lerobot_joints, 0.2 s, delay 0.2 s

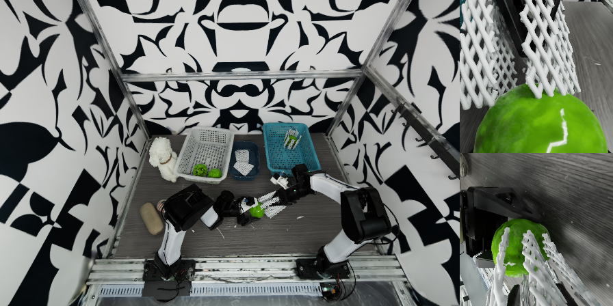R joints 10 95 54 -47 -48 -7, 249 -132 76, -11 73 -68, 28 -63 -72, 32. L joints -43 118 35 60 36 15, 234 -58 27, 12 -93 -34, -99 -13 0, 68. Camera -127 63 907, 63 0 -78, -1 -100 0
{"right_j1.pos": 10.3, "right_j2.pos": 95.1, "right_j3.pos": 53.9, "right_j4.pos": -46.7, "right_j5.pos": -47.5, "right_j6.pos": -7.5, "right_grip.pos": 34, "left_j1.pos": -42.9, "left_j2.pos": 117.6, "left_j3.pos": 34.7, "left_j4.pos": 60.1, "left_j5.pos": 36.0, "left_j6.pos": 14.7, "left_grip.pos": 75}

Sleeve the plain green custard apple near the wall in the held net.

{"right_j1.pos": 12.7, "right_j2.pos": 94.2, "right_j3.pos": 54.9, "right_j4.pos": -46.1, "right_j5.pos": -44.4, "right_j6.pos": -17.4, "right_grip.pos": 36, "left_j1.pos": -42.9, "left_j2.pos": 117.6, "left_j3.pos": 34.7, "left_j4.pos": 60.1, "left_j5.pos": 36.0, "left_j6.pos": 14.7, "left_grip.pos": 64}
